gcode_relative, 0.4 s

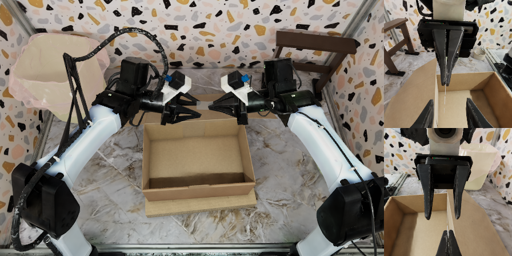R 376 -59 285, 5 96 -28, 100 -5 2, 0. L 372 -10 281, -3 -96 -26, -100 2 3, 35. Camera -4 -1 850, 48 0 -87, 0 -100 0

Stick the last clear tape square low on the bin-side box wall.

T1 G91 G1 X-0.4 Y0.3 Z-0.7 A-0.3 B0.0 C0.1 S0.0
T2 G91 G1 X-0.1 Y0.4 Z-0.2 A0.0 B0.0 C0.0 S35.8
